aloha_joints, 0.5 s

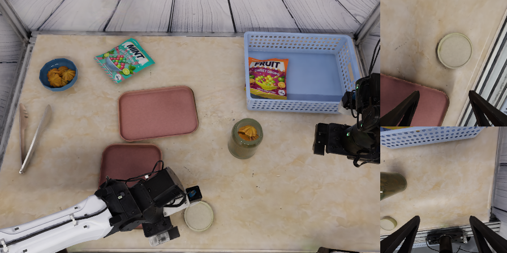R joints -6 81 71 -71 1 4, 268 -337 170, 16 -3 -99, -18 -98 0, 86. L joints -58 79 43 -36 5 13, 137 65 62, 9 -30 -95, -95 -32 1, 86. Camera 6 12 856, 42 -1 -91, 0 -100 1
[-1.005, 1.382, 0.747, -0.633, 0.093, 0.220, 1.00, -0.097, 1.416, 1.244, -1.242, 0.016, 0.064, 0.99]

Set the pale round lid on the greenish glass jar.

[-1.103, 1.511, 0.836, -0.564, 0.080, 0.204, 1.00, -0.097, 1.416, 1.244, -1.242, 0.016, 0.064, 1.00]
